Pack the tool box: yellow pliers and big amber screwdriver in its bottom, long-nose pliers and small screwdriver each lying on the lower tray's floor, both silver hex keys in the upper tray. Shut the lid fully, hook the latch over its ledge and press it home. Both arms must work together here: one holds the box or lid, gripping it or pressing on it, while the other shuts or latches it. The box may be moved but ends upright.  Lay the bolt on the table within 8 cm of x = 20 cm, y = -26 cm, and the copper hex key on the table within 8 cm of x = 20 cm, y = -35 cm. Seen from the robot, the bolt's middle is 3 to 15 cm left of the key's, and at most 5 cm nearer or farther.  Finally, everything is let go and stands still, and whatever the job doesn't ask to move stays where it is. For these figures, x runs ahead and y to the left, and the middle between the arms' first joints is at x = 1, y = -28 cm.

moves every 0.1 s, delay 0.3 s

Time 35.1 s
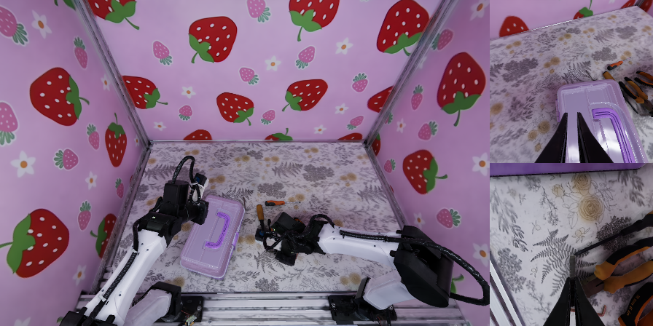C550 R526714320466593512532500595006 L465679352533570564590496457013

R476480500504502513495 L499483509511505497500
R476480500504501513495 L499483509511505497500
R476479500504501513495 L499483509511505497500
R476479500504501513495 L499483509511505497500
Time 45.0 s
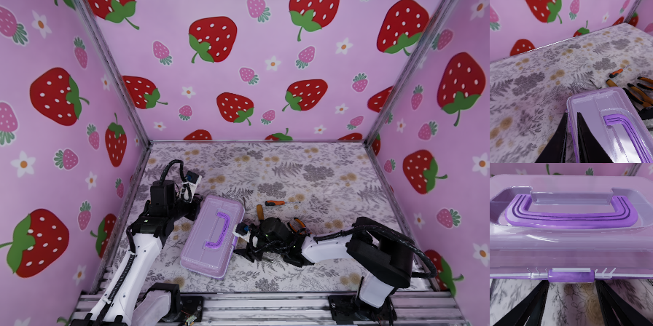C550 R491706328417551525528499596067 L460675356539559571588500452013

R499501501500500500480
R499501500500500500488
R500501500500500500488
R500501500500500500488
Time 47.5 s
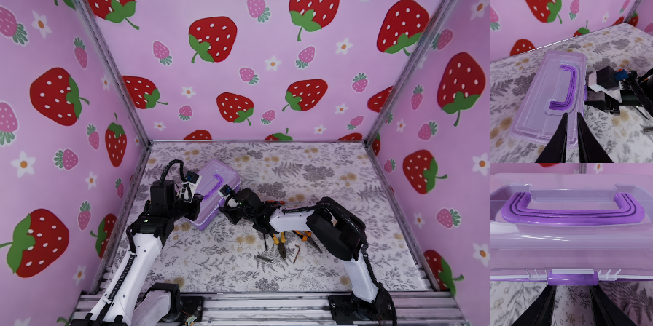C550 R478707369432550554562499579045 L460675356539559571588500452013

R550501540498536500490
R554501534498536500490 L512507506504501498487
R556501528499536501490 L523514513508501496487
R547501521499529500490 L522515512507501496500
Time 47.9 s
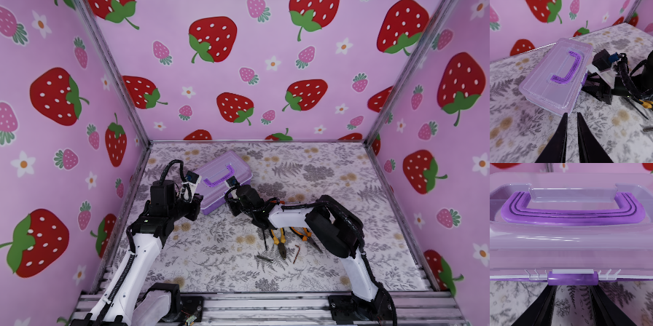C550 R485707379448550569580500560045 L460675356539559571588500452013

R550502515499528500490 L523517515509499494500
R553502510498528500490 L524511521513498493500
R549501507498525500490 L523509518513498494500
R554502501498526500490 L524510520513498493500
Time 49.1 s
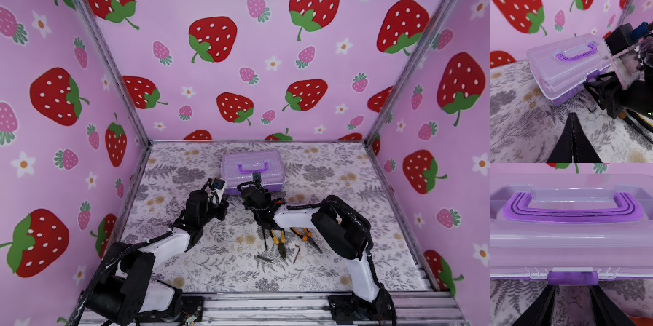C550 R511707385493550587600500508045 L484693368548542577585500447000

R523501495498508500490 L515496514506497497500
R522502495498507500490 L511492515506497496500
R519502497498507500490 L508492514505498497500
R516501498498506500490 L508494514504498497500
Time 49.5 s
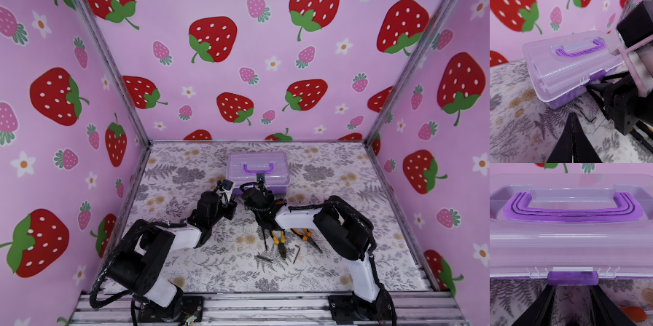C550 R514707384498550587600500502045 L490698372548540578585500448000

R514501499498505500490 L507496510504499498500
R510501499499503500490 L505496509503499498500
R505501500 L504497509503499499500
L504496510503499499500
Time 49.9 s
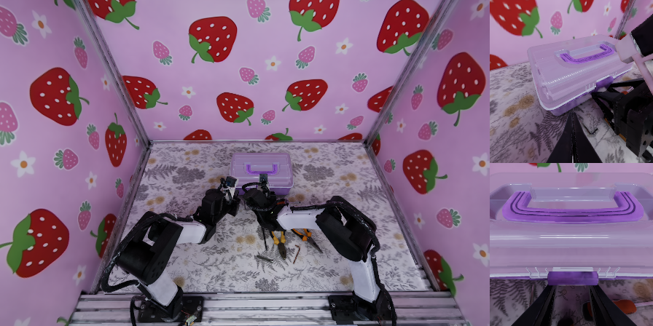C550 R518707383502551586600500498045 L493697376547537580586500449000

R498501500 L504496510503499499500
R498501500 L503497509503499499500
R497501500 L502496506
R498501500 L501496503
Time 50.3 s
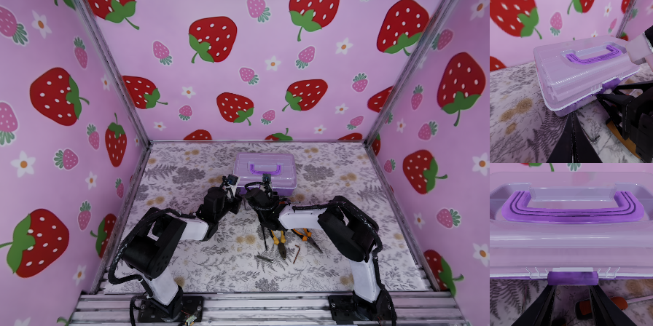C550 R520707383504551586600500495045 L494698378547537580586500449000

R498501500 L500496502
R498501500 L500496502
R498501500 L500496502
R498501500 L500497501
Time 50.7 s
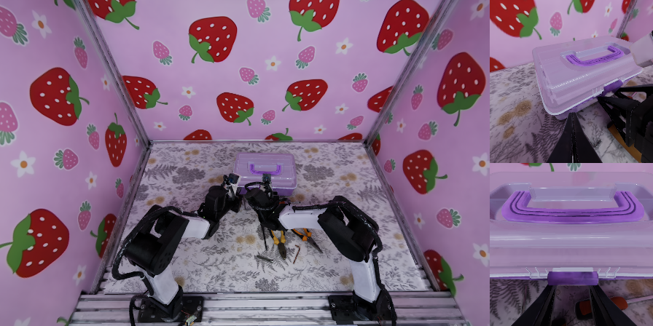C550 R520707383504551586600500495045 L495698380547536580586500449000

R498501500
R498501500
R498501500
R498501500 L500502499
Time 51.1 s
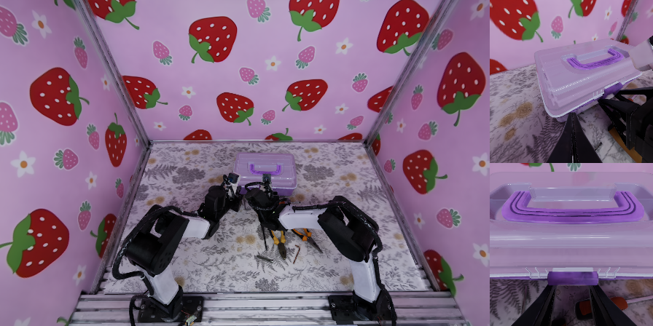C550 R520707383504551586600500495045 L494697380547534581586501450000

R498501500 L500502499
R498501500 L500502499
R498501500 L500502499
R498501500 L500502499
R498500500 L500502499
R498500500 L500502499
R498501500 L500502499
R498500500 L500502499
R498500500 L500502499
R498500500 L500502499
L500502499
L500502499
hold
L500502499
hold
R499501497498499500490
R499501495496499500490
R499501493494499500490
R499500491492499500490
R499498490493499500490
R500497490494499500490
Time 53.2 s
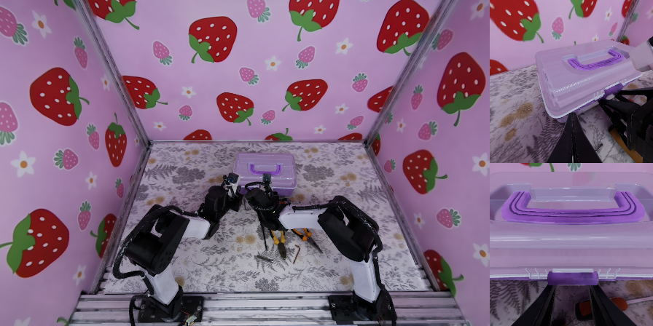C550 R520707383504551586600500495045 L494697381547534582587501450000

R501497492500500500490
R501497492505501500490
R501498493511501500490
R501498493516501499490
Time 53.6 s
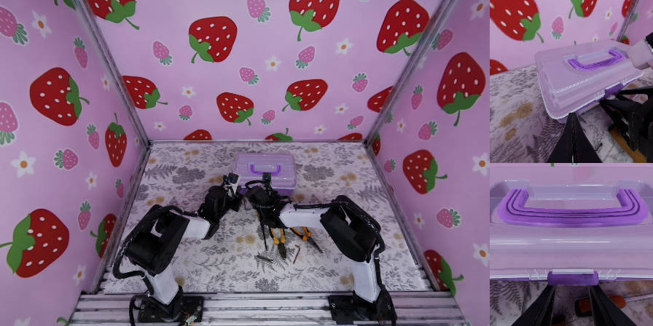C550 R520707383503555584600500496045 L494697381547534582587501450000

R500498495519501499490
R500498497521502500490
R500501499521503500490 L504500508500503500500
R500504500521503500490 L508499516500505500500
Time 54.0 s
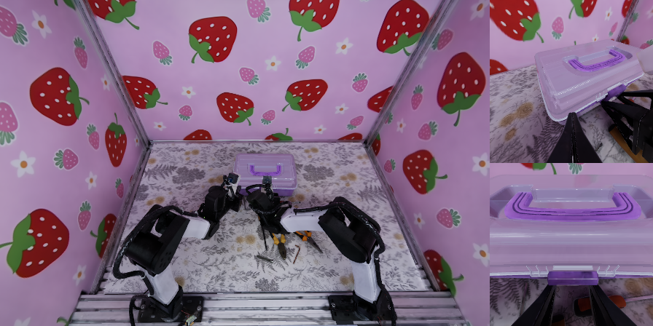C550 R520707382502547588600500498045 L494697381547534582587501450000

R492509493513498498490 L502488524504501499500
R485513486505493497490 L495472529509497498500
R486513485500493497490 L491472523510495498500
R486514486498493497490 L491474521509495498500
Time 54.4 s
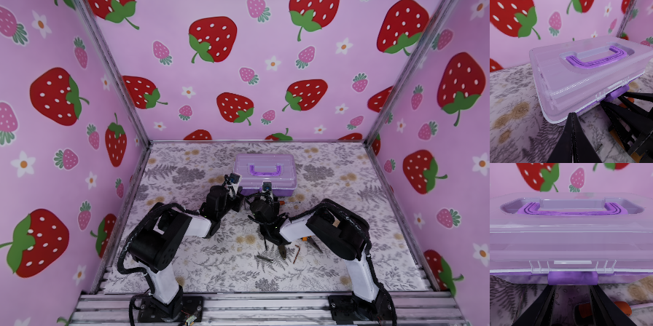C550 R520707382503529596600500497045 L496699382549536580585500448000

R487514487497494497490 L491469521507495500500
R487514487497494497490 L490463521504495501500
R487514487497494497490 L490456524501495503500
R487515487496494497490 L489449525499495504500
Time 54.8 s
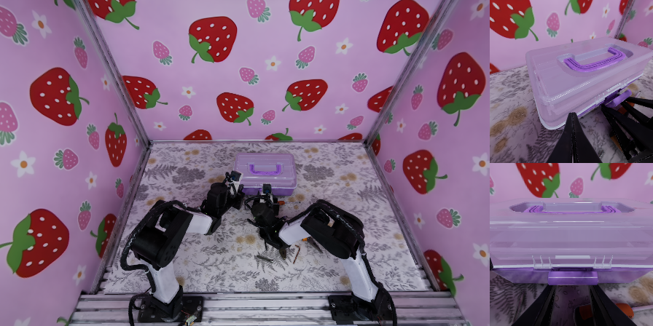C550 R520707382503524597600500497045 L497699383550536579585500447000

R489515489496494497490 L489444530498496504500
R491515490496495498490 L489443533498496504500
R491515491496495498490 L490444538498496504500
R492516491496495498490 L489448541498496505500
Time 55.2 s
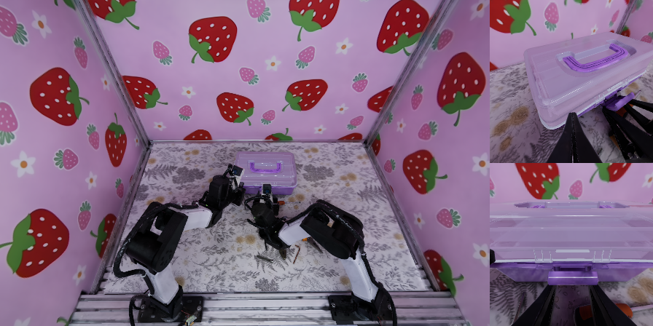C550 R520706382504523597600500496045 L497696385548545575584499446000

R492516491496495498490 L488454545497496505500
R493515492496496499490 L488470544494496507500
R494515492496497499490 L488490540489497508500
R495515493496497499490 L489502535486499509500
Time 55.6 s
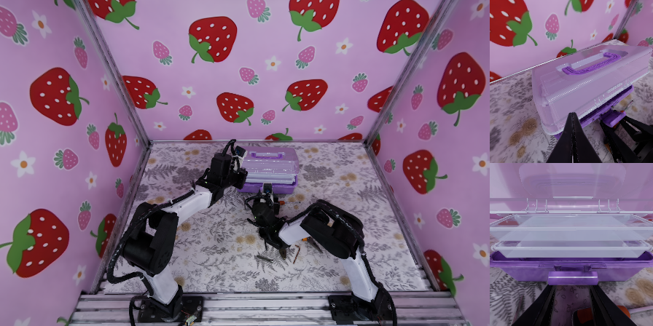C550 R521705383505521598600500494045 L499680394549550572583498445000

R496516495497498499490 L490509535487499508500
R497517496497499500490 L491514534488500507500
R498517497497499500490 L491518533489500506500
R499517498497499500490 L492521533490501505500
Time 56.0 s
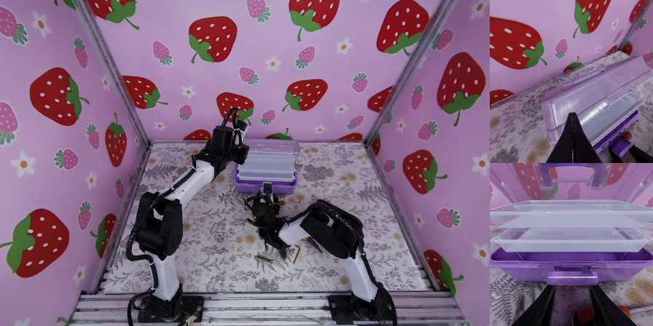C550 R521705383505521598600500495045 L500666410547550573584500446000

R499516499497499500490 L492525528490500504500
R500515499497500500490 L492528524490500504500
R500513502496500500490 L491529511489500504500
R500512505496500500490 L491529502489501505500
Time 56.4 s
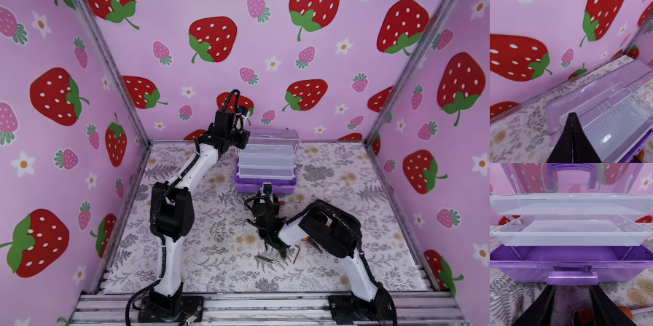C550 R521706383505520598600500495045 L500662424546551573584501446000

R500510507496500500490 L491530495489501505500
R500508509497500500490 L490529494489500505500
R500507507497500500490 L491529495490500504500
R500506506 L491529495490500504500
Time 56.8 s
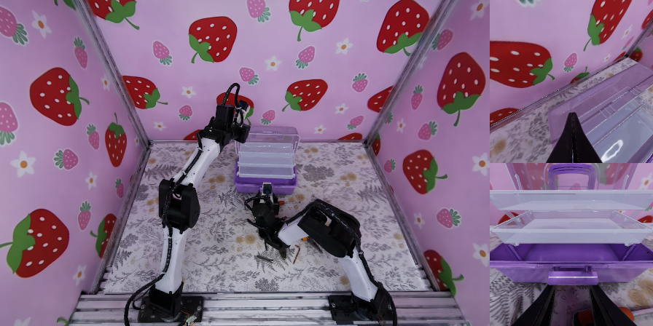C550 R521707383505520598600500495045 L501662430546551572584500446000

R500506505497500500520 L491528496491500504500
R500505505497500500520 L491528496491499504500
R501504505498500500515 L492528496491498504500
R506496506501504500500 L492527495491498504500
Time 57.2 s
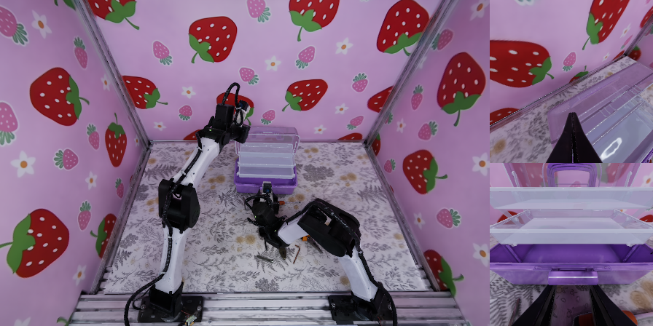C550 R521707384505521598600500495047 L501662429547552571583500445000

R508495506502505499500 L492527495491498504500
R507495506502504499500 L492527495491498504500
R506488491498504500500 L492527496491498504500
R504481477493503500500 L492527496491498504500
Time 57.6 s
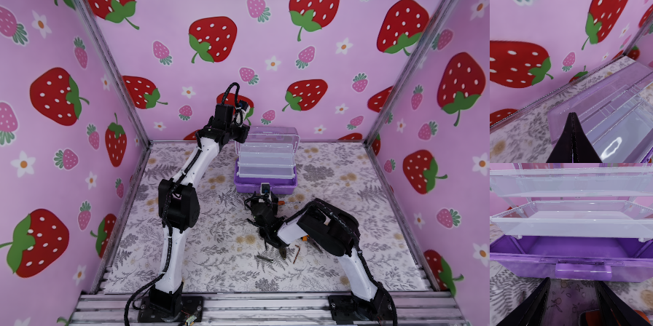C550 R519710384500525597600500500063 L501662429548552571583500444000

R505479474492503500500 L492527496491498504500
R508468471491502500500 L492527495491498504500
R515465472489503500500 L492527495491498504500
R520469474488503498500 L492527495491498504500
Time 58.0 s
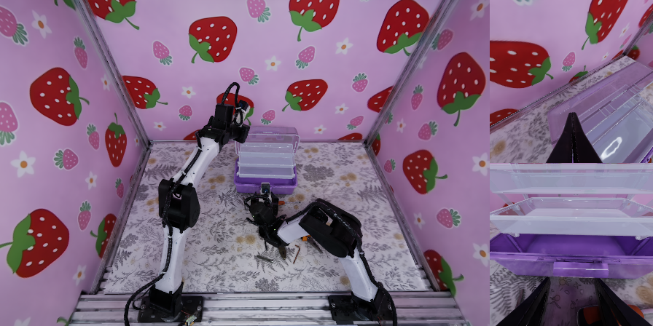C550 R519709382502529596600500498063 L501662430548552571583500444000

R525468481488502498500 L492527495491498504500
R526468489487501498500 L492527495491498504500
R527465495487500499500 L492527495491498504500
R528461505488500500475 L492527495491498504500
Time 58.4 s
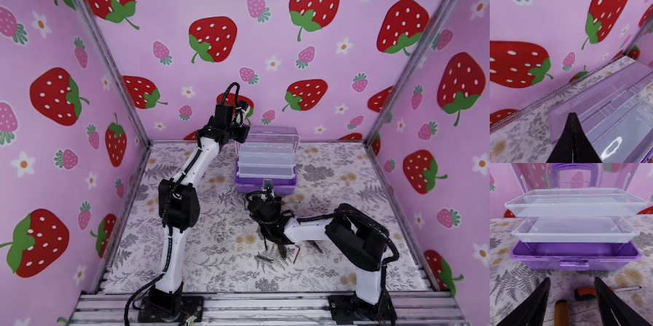C550 R521698375502538593600501497063 L501662430548552571583500444000

R530462511488500500474 L492527496491498504500
R529468513488499500485 L492527496491498503500
R528475517489498499500 L492527496491498503500
R527480520490497499500 L492527495491497504500
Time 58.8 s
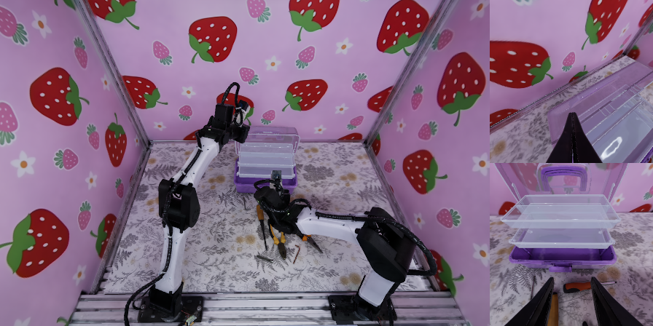C550 R528688376503548587600501496046 L501662430548552571583500444000

R525480524492496499500 L492527495491497504500
R522480526494496499500 L492527495491497504500
R518484525494495498500 L492527495491497504500
R513491521494495498500 L492527495491497504500
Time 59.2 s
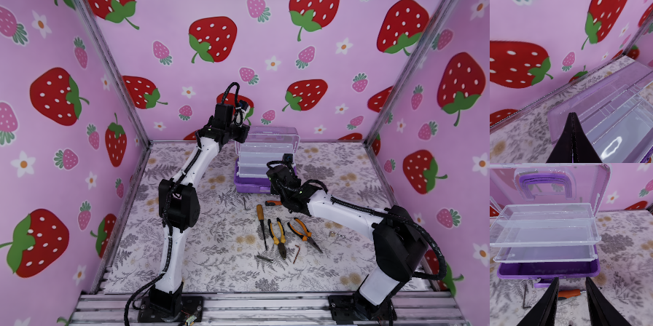C550 R537681384505558581600501493038 L501662430548552570582500443000

R511497516494495497500 L492527495491497504500
R508498511495496498500 L492527495491497504500
R506496509497496498500 L492527495491497504500
R505494509498497499500 L492527495491497504500
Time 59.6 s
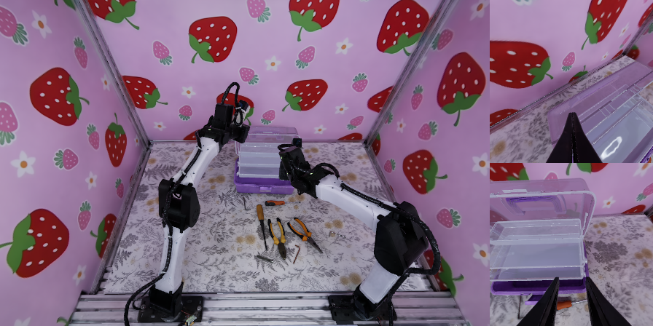C550 R544676393504562579600502493038 L501662430548552570582500443000

R505494508499497499500 L492527495491497504500
R504494508 L492527495491497504500
R504494508499498499500 L492527495491497504500
R504493508 L492527495491497504500
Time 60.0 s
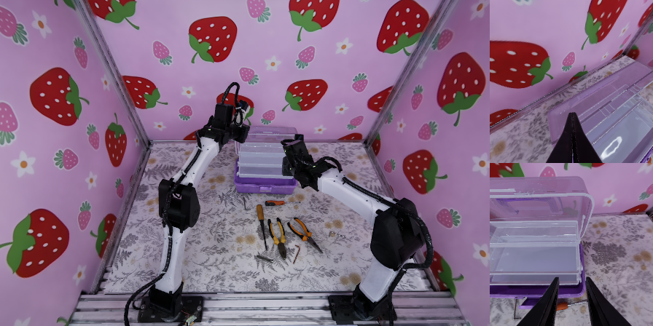C550 R547676396503565576600501494038 L501662430548552570582500443000

R505492508 L492527495491497504500
R504493505 L492527495491497504500
R502495503 L492527495491497504500
R500495502 L492527495491497504500
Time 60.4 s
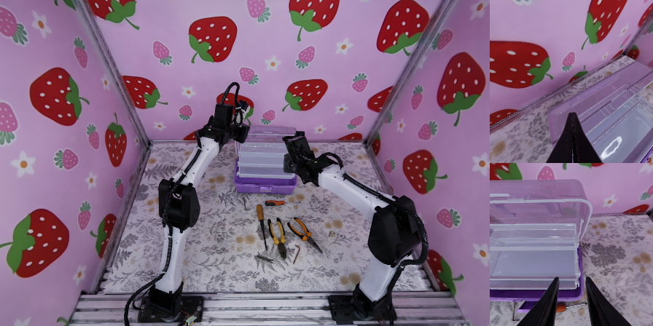C550 R548675398503567575600501495038 L501662430548552570582500443000

R500495502 L492527495491497504500
R500495502 L492527495491497504500
R500494503 L492527495491497504500
R500495503 L492527495491497504500
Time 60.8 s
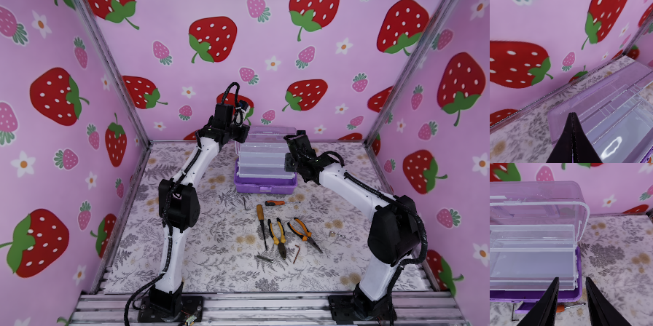C550 R549675399503567574600501495038 L501662430548552570582500443000

R500495502 L492527495491497504500
R500497501 L492527495491497504500
R500498501 L492527495491497504500
R500498501 L492527495491497504500
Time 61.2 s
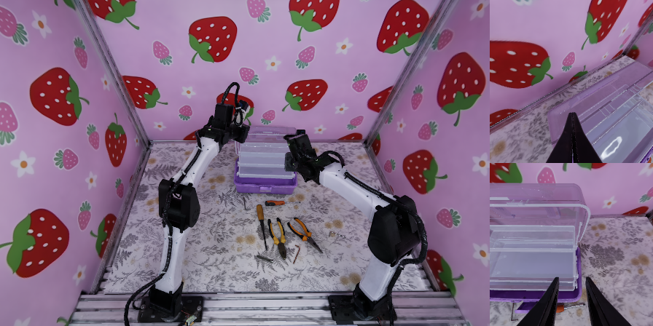C550 R549674399503567574600500496038 L501662430548552570582500443000

R500498501 L492527495491497504500
R500498501 L492527495491497504500
R499498501 L492527495491497504500
R499498501 L492527495491497504500
R499498501 L492527495491497504500
L492527495491497504500
R500504505 L493524496492498503500
R501509510 L494522496493498503500
R502515514 L494519497494498503500
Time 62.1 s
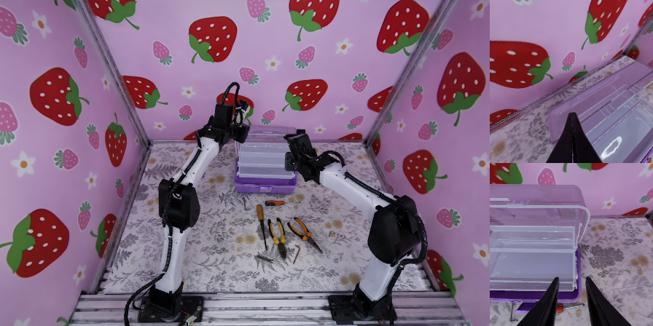C550 R549674399503567575600500496038 L501662430548552570582500443000

R502519516 L495517497495498502500
R501520516 L495517497495498502500
R499517515500500500500 L495517497494498502500
R499515516 L495517497494498502500
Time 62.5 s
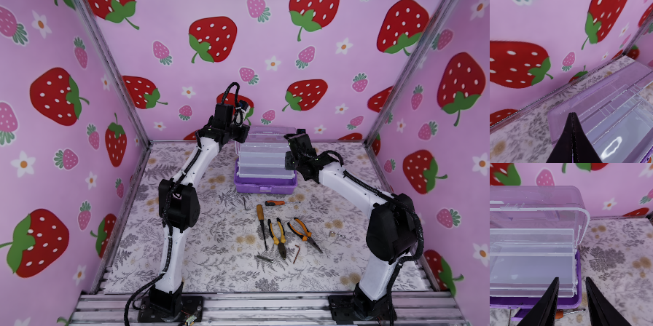C550 R550676402503566575600500496038 L501662430548552570582500443000

R499515516 L495517497494498502500
R500510512 L495517497494498502500
R500506507 L495517497494498502500
R499503503 L495517497494498502500
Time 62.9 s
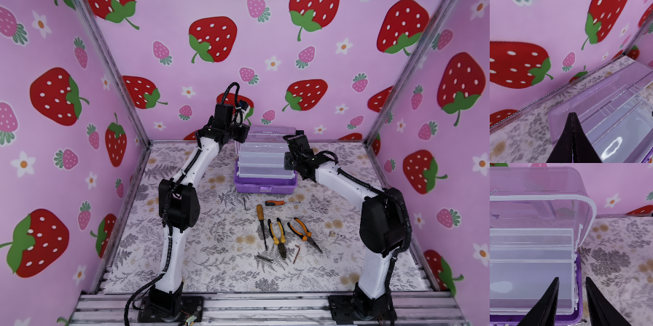C550 R550682407504567575600500495038 L501662430548552571582500443000

R498503501 L495517497494498502500
R499503501 L495517497494498502500
R499503500 L495517497494498502500
R499503500499500499462 L497502501498499501500
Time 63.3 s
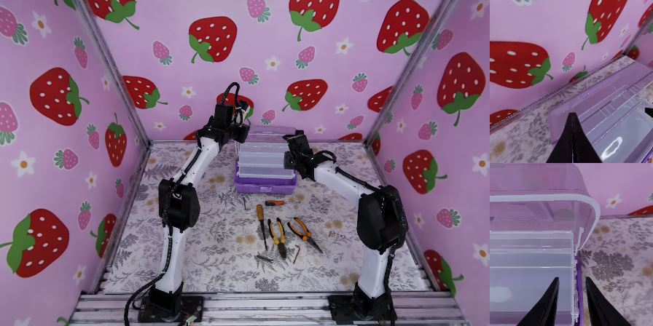C550 R550683409503566575600501495038 L501662430548552571582500443000

R500502500499501499462 L498488506501499500500
R500502499499501499483 L498487506502499499500
R501503498 L500477506505500498500
R501503497 L501467506507500497500
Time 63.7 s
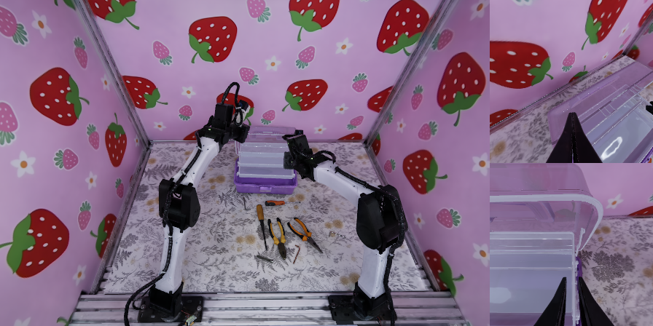C550 R550684409503566575600501495010 L501662430548552570582500443000

R501501498 L501467506508500497500
R501499498 L501467504508500497500
R501496500 L502467500508500497500
R501493502 L503467500508500497500
